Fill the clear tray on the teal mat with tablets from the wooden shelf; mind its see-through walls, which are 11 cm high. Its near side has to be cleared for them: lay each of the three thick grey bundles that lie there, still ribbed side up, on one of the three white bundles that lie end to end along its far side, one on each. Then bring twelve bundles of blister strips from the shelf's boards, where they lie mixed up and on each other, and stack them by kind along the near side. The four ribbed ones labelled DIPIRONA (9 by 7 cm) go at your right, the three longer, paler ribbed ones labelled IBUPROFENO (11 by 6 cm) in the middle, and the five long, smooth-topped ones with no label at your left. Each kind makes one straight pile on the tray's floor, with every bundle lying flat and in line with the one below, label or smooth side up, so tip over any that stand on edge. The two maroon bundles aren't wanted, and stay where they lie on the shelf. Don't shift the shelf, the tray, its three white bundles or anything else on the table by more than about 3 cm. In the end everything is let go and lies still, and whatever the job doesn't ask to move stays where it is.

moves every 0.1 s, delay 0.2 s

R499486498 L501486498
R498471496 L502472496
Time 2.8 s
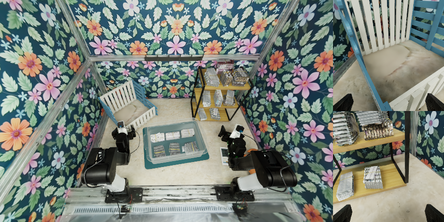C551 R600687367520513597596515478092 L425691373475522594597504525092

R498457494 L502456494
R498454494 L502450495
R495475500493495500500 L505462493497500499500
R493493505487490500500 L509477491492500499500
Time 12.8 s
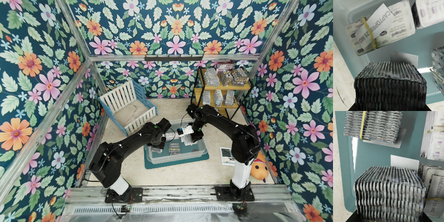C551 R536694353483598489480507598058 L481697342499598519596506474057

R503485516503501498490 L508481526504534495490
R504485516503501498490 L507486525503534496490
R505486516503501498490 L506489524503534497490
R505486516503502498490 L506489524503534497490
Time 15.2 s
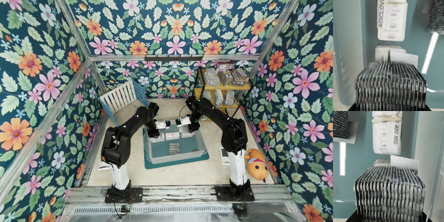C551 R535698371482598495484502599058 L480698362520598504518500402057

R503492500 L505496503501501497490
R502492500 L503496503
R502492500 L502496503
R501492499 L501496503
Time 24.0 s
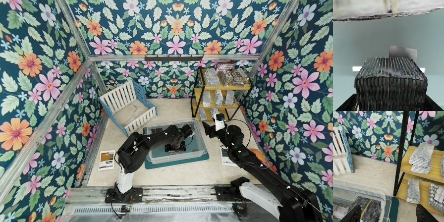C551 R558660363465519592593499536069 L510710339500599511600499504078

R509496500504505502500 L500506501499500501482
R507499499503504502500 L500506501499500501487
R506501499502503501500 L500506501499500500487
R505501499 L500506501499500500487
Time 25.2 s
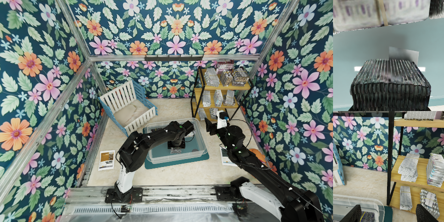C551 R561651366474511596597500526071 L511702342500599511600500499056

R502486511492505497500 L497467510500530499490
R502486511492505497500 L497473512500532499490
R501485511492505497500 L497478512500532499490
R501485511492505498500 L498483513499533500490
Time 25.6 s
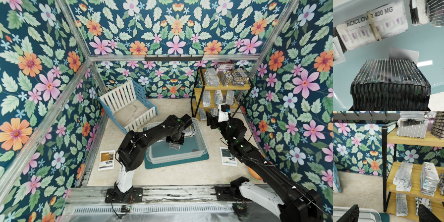C551 R562643369480513597598501520074 L510695347502599511597500474056

R501486511492505498500 L500487514499533500490
R502486511492505498500 L501488515500533499490
R502486511492505498500 L500488515500533499490
R502485512492505498500 L500488515500533498490
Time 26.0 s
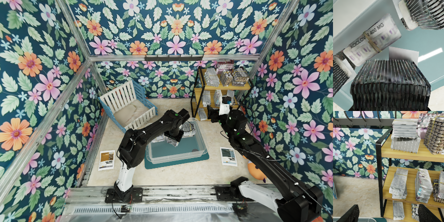C551 R563634373485516598599501515074 L508694352503600509586502448056

R503486512492505498500 L502488516500533498490
R503487513492505498500 L502490515500534498490
R504488513492505497500 L502491514500534498490
R505489515492505497500 L502492513500534498490
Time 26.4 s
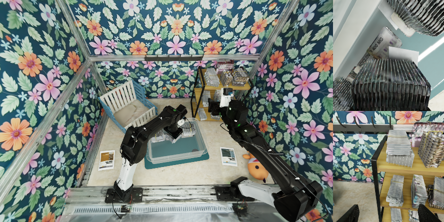C551 R563626377490519598600502509074 L507694359505600507567502426056

R505490515492505498500 L502492513500533497490
R505492517492505498500 L502493511500533497490
R505494518492505498500 L502494510500532497490
R504497520493504498500 L503495507500529497490
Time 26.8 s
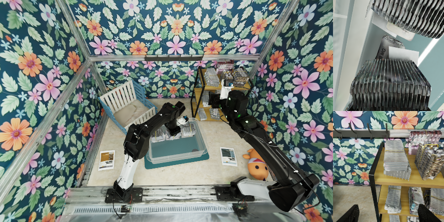C551 R563619382495521598600502505074 L506696364506600505543501410056

R504500519493503498500 L504496505500524497490
R503504516494502498500 L504495502500519497490
R502506514494501498500 L505494500500513496490
R501507513495500498500 L506493500500508496490
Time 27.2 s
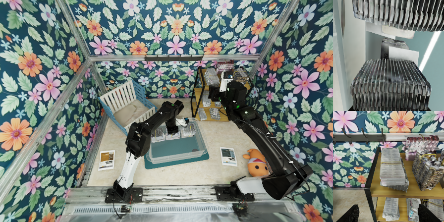C551 R564615388498524597600501501074 L506699367506600502521501402056

R501506512496500499500 L506493499500505495490
R500506512496499499500 L506494499500503496490
R499505511497499499500 L505496499500502496490
R498504512497499499500 L504497498499502496490
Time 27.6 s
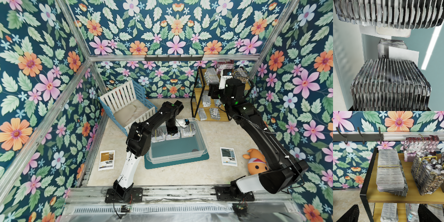C551 R565616391500526597600501500074 L506699367507600502516501401056

R498504511497498499500 L504498498499502496490
R498503508497498499500 L504496498500502496490
R499504505497498499500 L505495498500502496490
R498504503497498499500 L505493498500502496490
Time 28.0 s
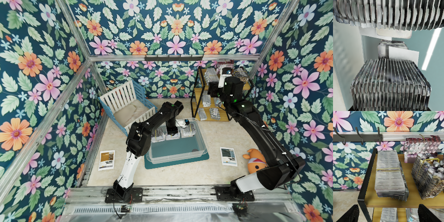C551 R565616394500526597600501500074 L506700367507600502516501401056

R498504503497498499500 L505491499500502496490
R498504503497498499500 L505491499500502496490
R498504503497499499500 L505491498500502496490
R499505503 L504491499500501496490
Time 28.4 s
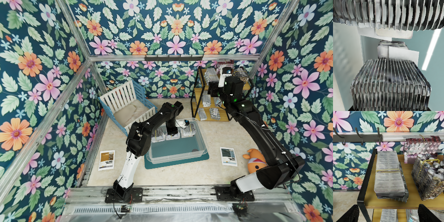C551 R565616394500526597600501500074 L506701367507600502516501401056

R499505501 L503491500500501497490
R499504500 L502491500
L501492501
L501492501
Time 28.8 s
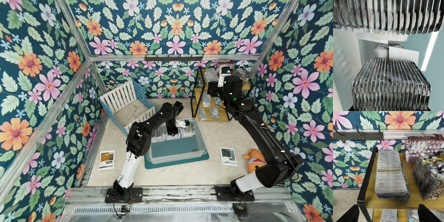C551 R564617395499529596600500501074 L507701367509600501514499401056

L500493501
L500494500
L499496499
L499497499
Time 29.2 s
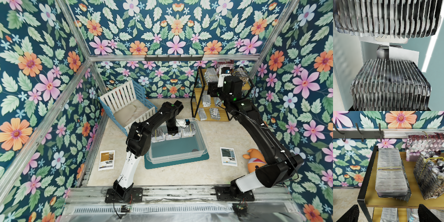C551 R564617395499529596600500501074 L508700367510599501514500401056

L499497500
L500497500
L500498500
hold
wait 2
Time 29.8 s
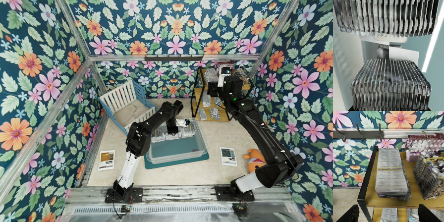C551 R564617395499529596600500501074 L507699367510599501514500401056

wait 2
R502499505501498500500 L500504500
R503498509501497500500 L500509500
R502498516501497500500 L500510500
R499498521501497500500 L500512500
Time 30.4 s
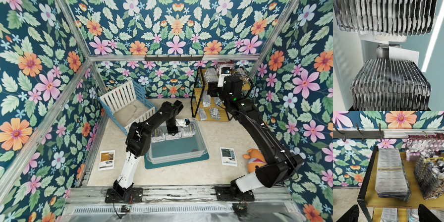C551 R565618396499529596600500501074 L507699367510599501514500401056

R496498522501497500500 L500509501
R496499520501497500500 L500507501
R498498517 L501506501
R499497513 L500506501
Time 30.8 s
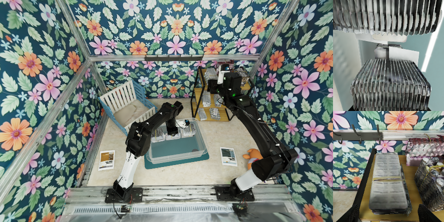C551 R565618403498530596600500502074 L507701367510599501514500401056

R499497511 L500505501
R498497510 L500506500
R498498510 L500505500
R499498509 L500503500
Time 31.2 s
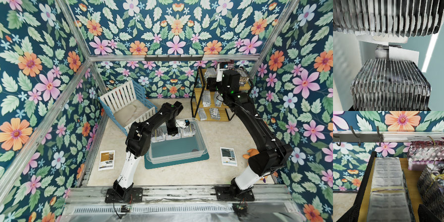C551 R565618406498529596600501502074 L507701367510599501514500401056

R499501506501499499487
R500502503501499499487
R500501502501499500492 L500501500500500500514
R499502502 L499501500500500500514
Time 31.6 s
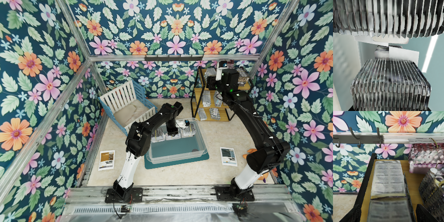C551 R565618408497529596600500503062 L507702367510599501514500401056

R499503501 L499501500500500500511
R499503501 L499501503
R500504501 L499502503
R500504501 L499502503
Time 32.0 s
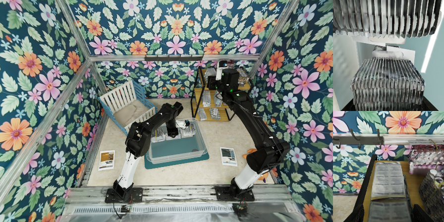C551 R565617408497528596600501503062 L507702366511599501514499401069

R500504501 L499502503
R500503500 L499502503
L499502502
L500502502
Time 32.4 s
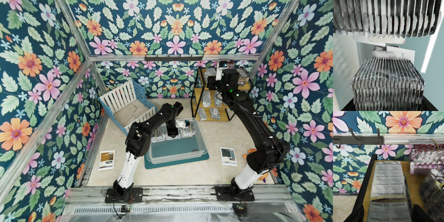C551 R565618409497528596600501503062 L507702366511599501514499401069

L500502502
L500502502
L500502502
L500502502
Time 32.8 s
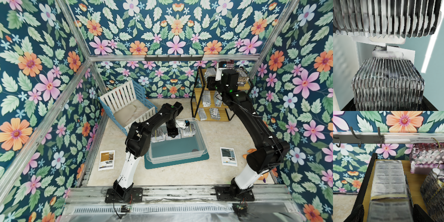C551 R565619409497529596600501503062 L507702366511599501514499401069

L500502502
L500502502
L500502502
L500501502
L500501502
R500499499500500500466 L500486501
R500498499501500500466 L500471501
R500498499500500500482 L500466501
R500499499500500500487 L498461497
R500498499500500500487 L495463490496500502500
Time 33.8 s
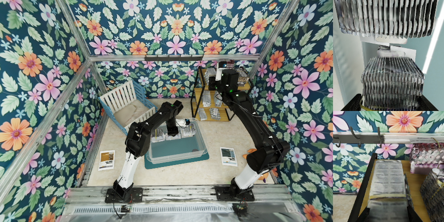C551 R565619409497528596600500503042 L509695369514599505515503401069

R500498499500500500487 L494468480493493501500
L493474471492486498500
R500487498 L492480464488480497500
R500477497 L493472463489476494500
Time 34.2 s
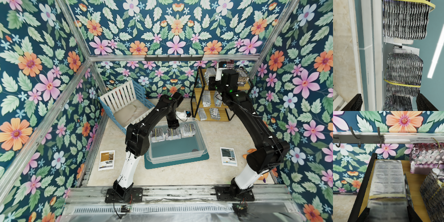C551 R565619409497528596600500503042 L508684371515598510520507402069

R495473491501499499490 L497464468491473491500
R490479486501498498490 L496466469490472490500
R485497480498497496490 L496471471489471491500
R482501472498496494490 L496475472488471491500
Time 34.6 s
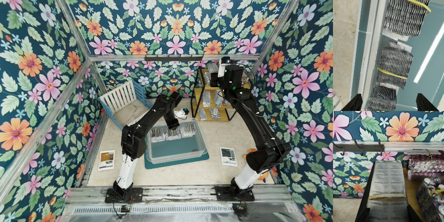C551 R565610407496525597600501504042 L506677367519598511542502409069

R482499464501495494490 L496476473488471491500
R483497460503496494490 L496475474489472491500
R483498460504496494490 L496474475489472491500
R480499463506496494490 L496474476490472491500
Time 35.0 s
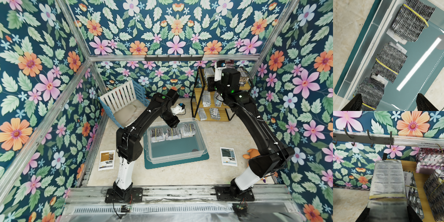C551 R558614397491530595599495511042 L504671365524596513565494425069

R479503465506496494490 L496476476490472491500
R480505466506496494490 L495477477490472491500
R487500477506498496490 L497483478491479493500
R487501479507498497490 L497483480492480493500
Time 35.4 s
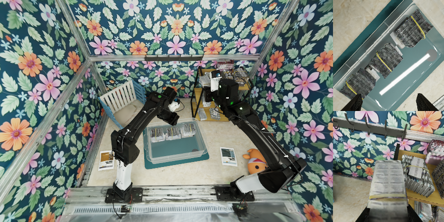C551 R551618384486530594597487518042 L503664363528594517582486445069

R485503477507498497490 L497484481492479493500
R486504480506498497490 L498485482493482493500
R484505479506498497490 L497483483494481493500
R485506479506498497490 L497482483494480493500
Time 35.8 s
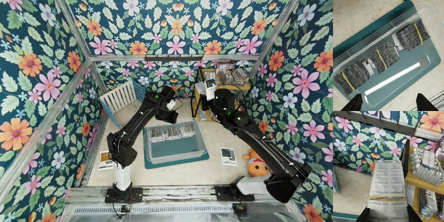C551 R545623376482530594595481524042 L502660362530593520591479463069

R487506481505498498490 L498484484495483494500
R485509481505498498490 L498484484495482494500
R485511481506498498490 L498483483495480493500
R486511483505498498490 L498485483496482494500
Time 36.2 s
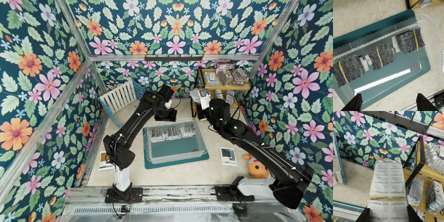C551 R540628370479529593593477528042 L501656362532592524594473479069

R484513483505498498490 L497485484496481494500
R483512483506498498490 L498485485496480494500
R485510484506498499490 L499488485496483495500
R484513484505498498490 L500489485497482495500
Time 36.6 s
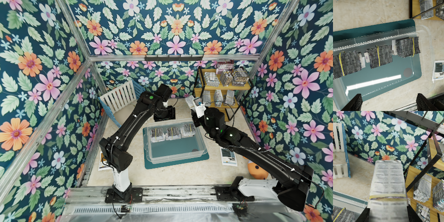C551 R534636363475529593590471533042 L500653361532590529594467498069

R484513484506498498490 L500489485497480494500
R485511486506499499490 L500490485497482495500
R484514485505498499490 L500490486498481495500
R483515485505498499490 L500492487499479495500
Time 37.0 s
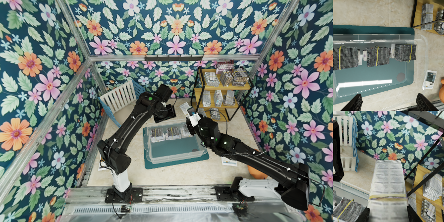C551 R527645357471529591586465538042 L500650360531589534591463515069

R485513487505499500490 L500494487499482495500
R484516487504498499490 L501497488499481496500
R484516489504499499490 L501498489500482496500
R483517490504499498490 L502500489500483497500
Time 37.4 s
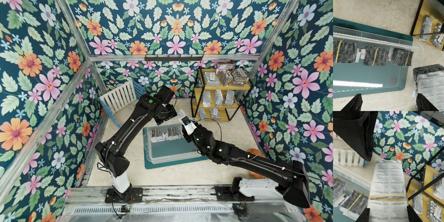C551 R522651352468528590583462541041 L500649360528588540586459531069

R487513493503500499490 L501499489500487497500
R491510495503500499490 L502499491500492498500
R492507496503501500490 L502501491500495499500
R492508495 L503503489
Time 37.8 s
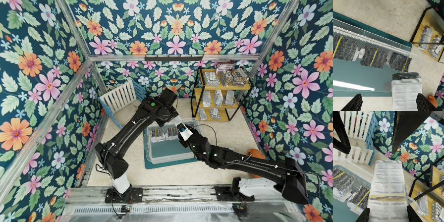C551 R518656348465527590580459543041 L500651360524587544580457542069

R492510495502500500490 L504503488
R494509496 L503501488
R494508497502501500490 L503500488
R493507496502501499490 L503501488
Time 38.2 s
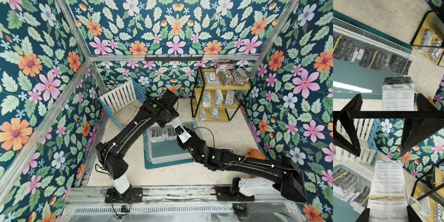C551 R516659347464526590579458544041 L502653361523586545579456544069

R493508496 L503501487
R495507497 L502499487
R498506499 L501498487
R499504499 L500497487
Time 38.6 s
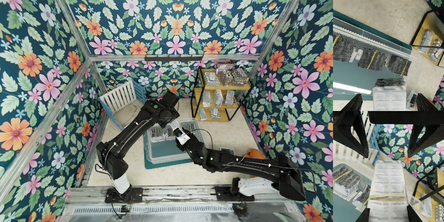C551 R514660345464526590578456544041 L502654361523586545578456544069

R499503499 L500497487
R499503499 L500498488
R499503500 L498500491
R499503500 L497503494
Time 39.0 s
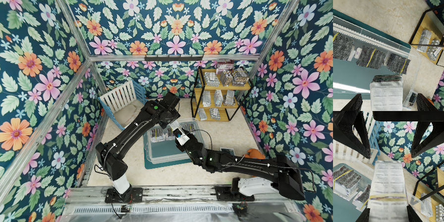C551 R514660345464525590579456544041 L503653359525585546578455543069

R500502500 L497504497
L498503498
hold
hold
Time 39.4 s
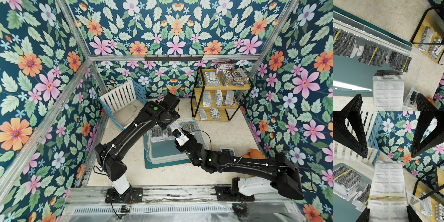C551 R514661345465525590579456543041 L502653357523587544579456544069

hold
hold
L508512502
L516525504
L517525505
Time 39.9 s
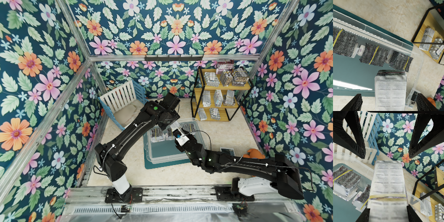C551 R514661345465525590579456542041 L502654357523587544579457544069

L518519508502500497500
L517515511503499497500
L514511510503499497500
L511507509
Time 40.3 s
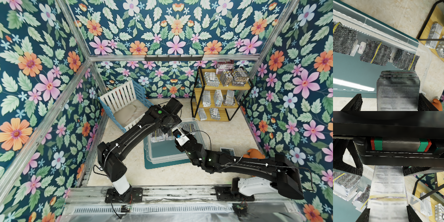C551 R514661345465525590579456542041 L505662356522588542580459544069

L508504508502500498461
L506503508501500499461
L505504506500500500480
L503504505500500500490
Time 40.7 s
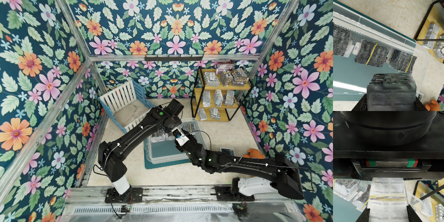C551 R514661345465525590579456543041 L507663357524587544579456544041

L503504505500500500490
L503504505500500500490
R501500501500500500527 L503504505
R500499501500499500527 L503503504
R499498500500499500518 L502500502
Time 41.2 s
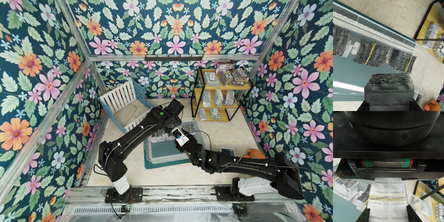C551 R514662345465525590579456543048 L508664358524587544579456543041

L500495500
L499492500
L499493500
R506499487 L495492505
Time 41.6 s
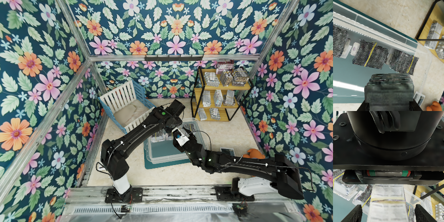C551 R514661345465525590579456543066 L509666358523587543579458544041

R513499474 L492492510
R515500474 L492492510
R524500480499502501500 L496494510500501500490
R531501489499505502500 L501497508499502502490
R538498498498507503500 L500504504497503504490
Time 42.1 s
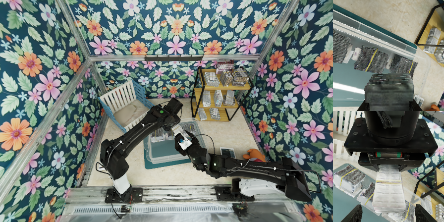C551 R517658338462523590579457544066 L506664362522587545578457545041

R541493506499507504500 L496514499495504507490
R539492512498507504500 L492520494494504508490
R538494517498506503492 L491521491494505509490
R533495517497504503492 L489524488494506509490
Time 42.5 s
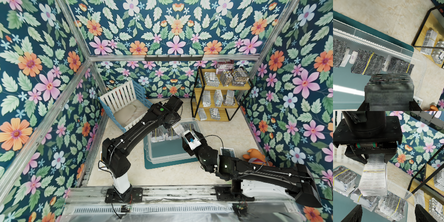C551 R529652340467519593585463538066 L506663363522587545580458543041

R531495518497503503495 L487528485494506510490
R521499512497500502500 L488523487494505509490
R519496512498500503500 L489517486496506508490
R520492515499500504500 L488515486498506507490
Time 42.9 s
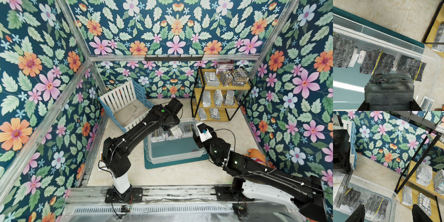C551 R541648347474517595590468530059 L504670361517590539585466541041

R525487520499502506500 L486520482497507508490
R518488515500501505500 L488513486498506506490
R515484514500499506500 L490510487499506506490
R516482516501499507500 L489511486500507506490
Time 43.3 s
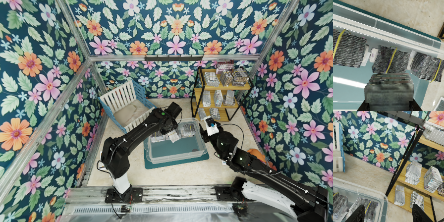C551 R551645353480516597593472524059 L501676357512593535589474538041

R524477522502502509500 L486516483499507507490
R516481516501501508500 L489512485499506506490
R512482517502500509500 L490512487500507506490
R513481521502500509500 L490514487500507506490
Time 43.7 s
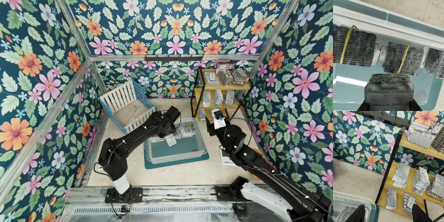C551 R560640359484513598595477519059 L497681354508594533592480534041

R521478526503502510500 L487518484499508507490
R516479520503501509500 L489513487500506506490
R513477519504500509500 L489513489500506506490
R514476522504500509500 L489515490500507506490
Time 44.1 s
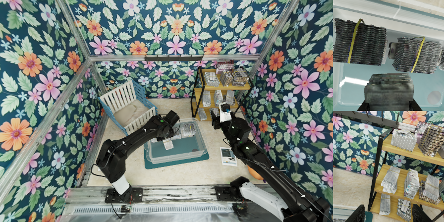C551 R567636366489511599598483513059 L494687351504595532595486529041

R520474528505502510500 L486519488500507507490
R516478522504501509500 L488515489500506506490
R513478521505500508500 L489514492500505505490
R515477524505500508500 L489514494501505505490
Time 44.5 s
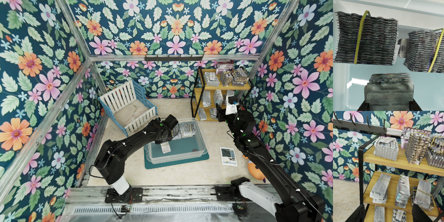C551 R575631374493508599599489508059 L490692348500595531597492525041

R519474530505502508500 L487518493500506506490
R516479524504501507500 L488515493500505505490
R511481522504500507500 L489515496500504504490
R510483521504500506500 L490514498501503504490
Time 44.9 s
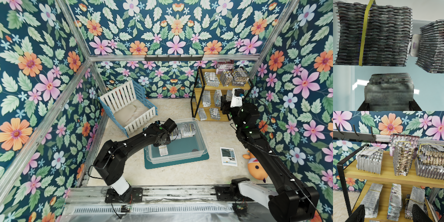C551 R581626382496505600600494504059 L488698346498595531598496520041

R510483523504500505500 L490515498501503504490
R510486521503500505500 L490514498500502504490
R506488515503499504500 L491511498500502503490
R502491513502499504500 L492512498
